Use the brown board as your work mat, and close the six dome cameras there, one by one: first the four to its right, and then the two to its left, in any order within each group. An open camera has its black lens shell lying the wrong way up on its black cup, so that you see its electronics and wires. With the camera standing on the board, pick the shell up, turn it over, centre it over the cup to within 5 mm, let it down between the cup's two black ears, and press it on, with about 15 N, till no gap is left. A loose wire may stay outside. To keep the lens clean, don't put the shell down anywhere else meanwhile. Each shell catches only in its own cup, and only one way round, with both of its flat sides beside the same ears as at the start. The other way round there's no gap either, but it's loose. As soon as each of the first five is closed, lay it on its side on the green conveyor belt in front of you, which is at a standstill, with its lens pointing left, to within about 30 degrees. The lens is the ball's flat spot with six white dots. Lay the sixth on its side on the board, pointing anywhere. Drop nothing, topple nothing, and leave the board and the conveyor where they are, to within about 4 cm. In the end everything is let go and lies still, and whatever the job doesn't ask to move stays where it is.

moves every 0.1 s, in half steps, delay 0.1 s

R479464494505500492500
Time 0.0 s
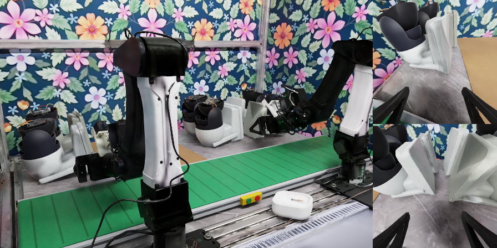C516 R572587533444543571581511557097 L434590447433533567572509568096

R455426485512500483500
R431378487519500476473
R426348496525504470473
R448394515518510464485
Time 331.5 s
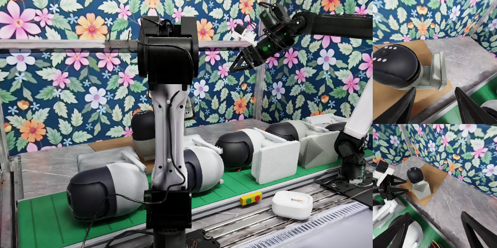C516 R541526507424557531538500593096 L491564485502549587598481509071

hold
hold
hold
L510514521500504500500
L520530542498506500500
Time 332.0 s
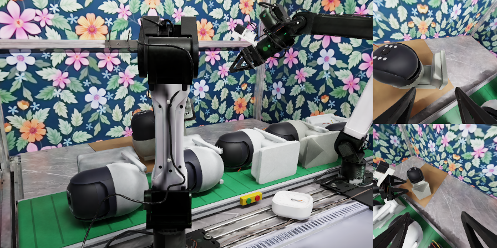C516 R541526507424557531538500593096 L491565485501550587598481509071

L519538566
L515518588508504499500
L506484593520502500500
L505468589524502501500
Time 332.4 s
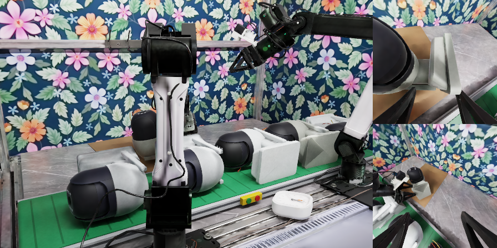C516 R541526507424557531538500593096 L493579491503558581598482509071

L505458565522502500500
L503454545520502500500
L503452530518500500500
L503454526516500500500
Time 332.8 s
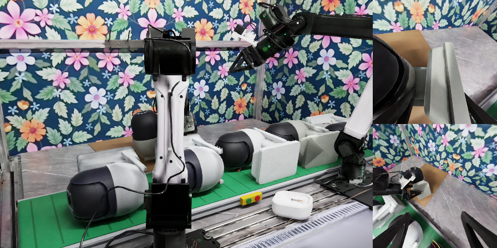C516 R541527507424557531538500593096 L493580498504556583598482508071

L503458524516500500500
L501458524514500499500
L500462520514500499500
L501476514508500499500
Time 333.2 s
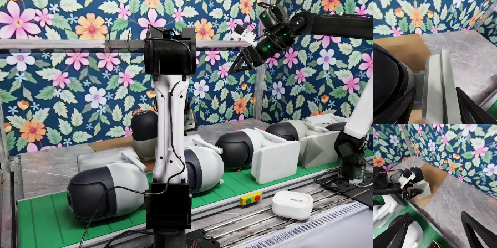C516 R541527507424557531538500593096 L494577500504552585598481507071

L499490506
hold
hold
hold
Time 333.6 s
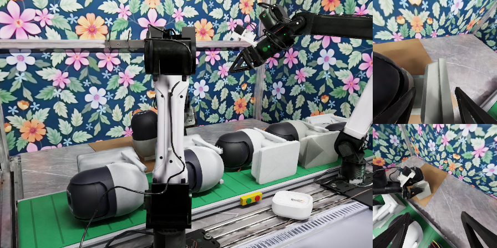C516 R540527507424557531538500593096 L494575501504550587598481507071

hold
L500502498500500500460
L500502498500500500460
L500502498500500500460
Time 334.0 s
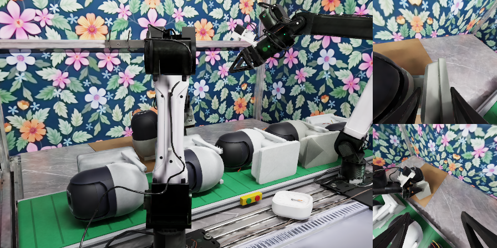C516 R540527507424557531538500593096 L494575501504550587598481507046

L500502498500502500461
L500502498500502500461
L500502498500500500461
L501476506508500503490
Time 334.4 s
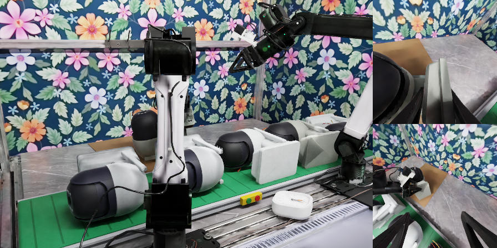C516 R540527507424557531538500593096 L494575501503550587598481507040

L499450512514500503490
L497424512516500504490
L499400514518502504490
L497382512513506509490
L497364510510510515490
L493360507501522530490
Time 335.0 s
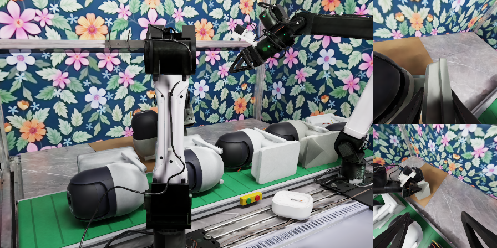C516 R540527507424557531538500593096 L494574501505554584598481507040

L488360503493532544490
L478378496486538555490
L472406483476542560490
L467444472467544563490
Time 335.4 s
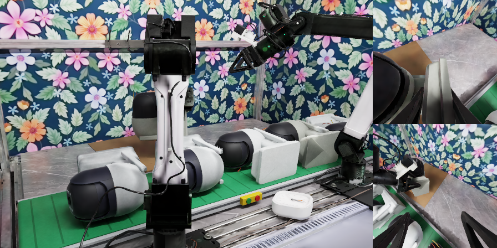C516 R540527507424557531538500593096 L494560503507563577600496494040

L465478468457546562490
L464504462451546561490
L458512457449546563490
L455510453451546563490
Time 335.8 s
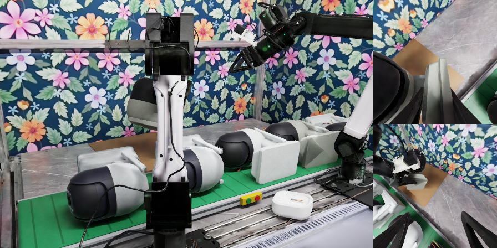C516 R540527507424557531538500593096 L491558501505579561595516471040

L449506450453546563490
L447506452453544563490
L445510450453544563490
L447518450449544563490
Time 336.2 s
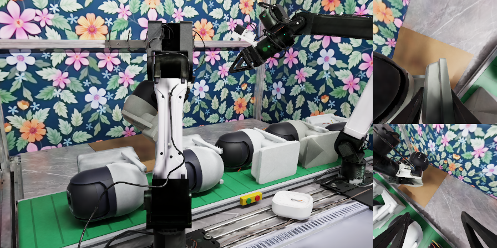C516 R540527507424557531538500593096 L486562496496592539580527446040

L447520448447544563490
L453524449447544563490
L455526449447544563490
L455526451447542563490
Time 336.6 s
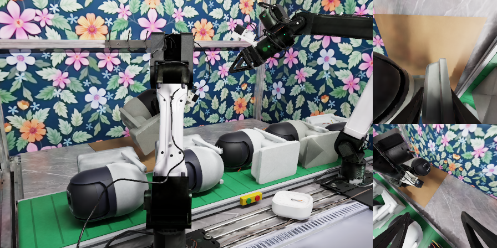C516 R540527507424557531538500593096 L482570492480596518559527424040

L454524459449540563490
L457524465450534553490
L463524466451526543490
L469514471458516532490
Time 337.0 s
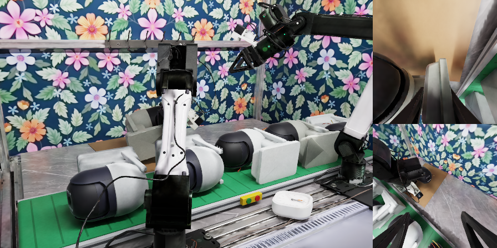C516 R540527507424557531538500593096 L480581488464593501537515408040

L473506467465510524490
L474486465476506520490
L473470467484502518490
L473470469488500517490
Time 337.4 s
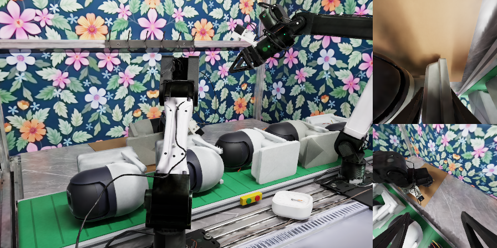C516 R540527507424557531538500593096 L480587488460591493531506405040

L475470471488500517490
L475470473490500517490
L475470473490500517490
L476472475490500517490
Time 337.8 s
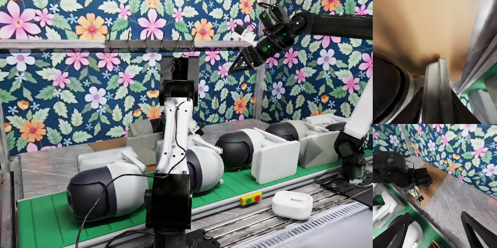C516 R540527507424557531538500593096 L480587487459591491530505405040

L480474480492500515490
L485494486493500511490
L489520491491500507490
L495532493494498503490
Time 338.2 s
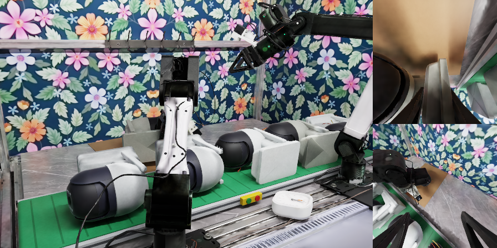C516 R540527507424557531538500593096 L477584485454588488529503404040

L498542496494498501490
L498542496494500501490
L500536496
L500530496496498502531
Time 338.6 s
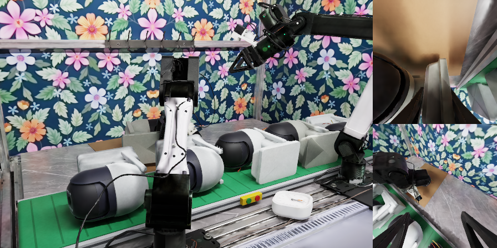C516 R540527507424557531538500593096 L477586485453587488529502404040

L498524496496498502531
L499524494496498500527
L509530491493500493500
L513530487491500491500
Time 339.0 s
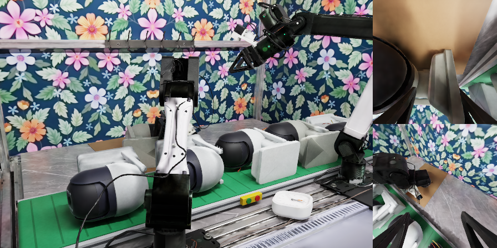C516 R540527507424557531538500593096 L475586486449585489529506405070

L513526487491500491500
L511522491493500491500
L511518493495500491500
L507514495495500493500
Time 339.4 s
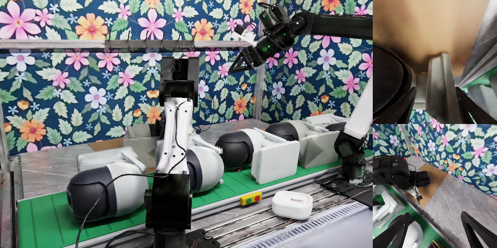C516 R540527507424557531538500593096 L476588485451586487530503405070

L504510496
L502506498
L500504498
hold
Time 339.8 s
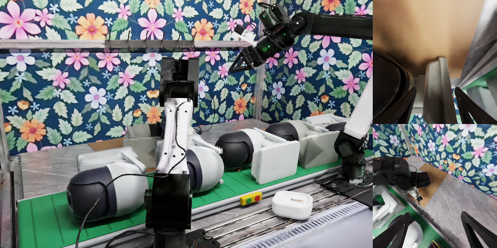C516 R540527507424557531538500593096 L477589485453587486530501405070

hold
L500496500
L500496500
L498496500
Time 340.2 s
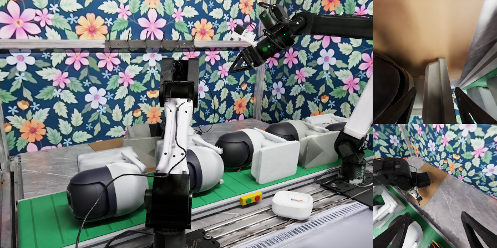C516 R540527507424557531538500593096 L477590485453587486530500405070

L498496502
L500496502
L500496502
hold
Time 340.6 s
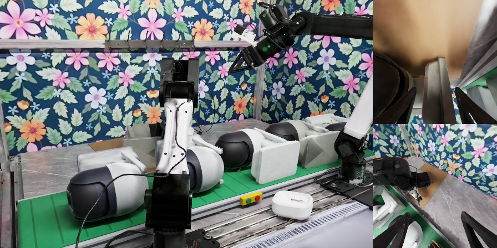C516 R540527507424557531538500593096 L477589485453587486530500405070

hold
L498470502514500501500
L498440502526500501500
L498408502540498498500
L497372508555496496500
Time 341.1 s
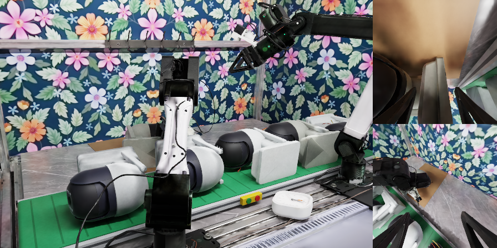C516 R540527507424557531538500593096 L477589483453587487530501405070

L493366505564486489500
L488384495564474481500
L484412482561462470500
L480428478560454462500
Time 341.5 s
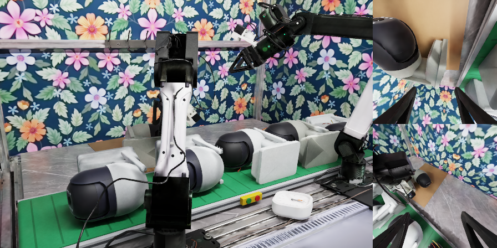C516 R540527507424557531538500593096 L476570480457590506536523409070

L484434482561454460500
L489432487563456460500
L496440496554464467500
L502450502547470473500
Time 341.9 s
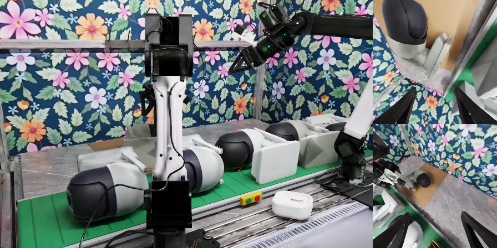C516 R540527507424557531538500593096 L472562474469593518559534426070

L505466513536482482500
L504480515526488487500
L502482516521492492500
L500482516519494494500
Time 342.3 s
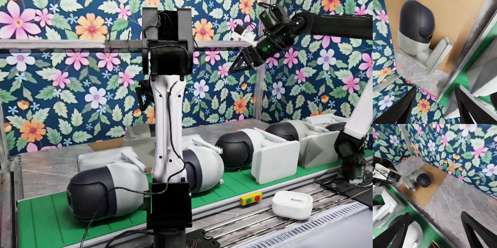C516 R540527507424557531538500593096 L472559472475593525567536435070

L499480514519494496500
L499482514517496496500
L497480512516496498500
L499484510512498499500
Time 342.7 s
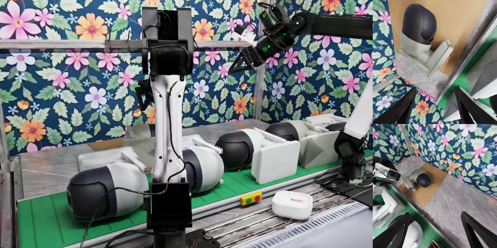C516 R540527507424557531538500593096 L472558473476593528569537438070

L499490506508498501500
L500498504
hold
hold
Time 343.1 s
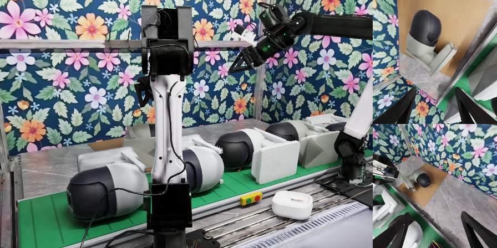C516 R540527507424557531538500593096 L472556474476591533570540441070

hold
hold
hold
hold
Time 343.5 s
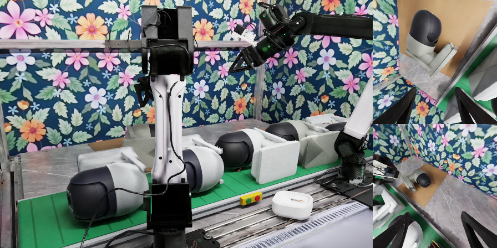C516 R540527507424557531538500593096 L472557474476591533570540441070

hold
hold
hold
hold
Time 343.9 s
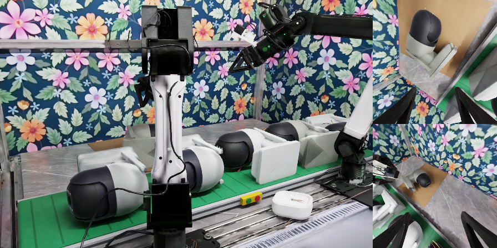C516 R540527507424557531538500593096 L472557474476591533570540441070

hold
hold
hold
hold
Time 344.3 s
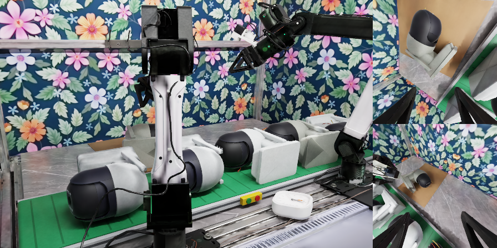C516 R540527507424557531538500593096 L472557474476591533570540441070

done
